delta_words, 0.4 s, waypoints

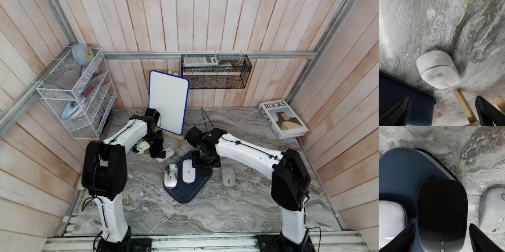R 71 707 354, 0 99 16, 100 0 2, 67. L -137 727 447, 24 96 11, -20 -6 98, 82. Camera 800, 0 77 63, 100 0 0

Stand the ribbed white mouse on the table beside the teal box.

R right 62 up 71 away 4 cw 12 tipleft 1 close 1 L right 6 down 44 away 2 tipnear 3 ccw 1 tipright 1 open 1
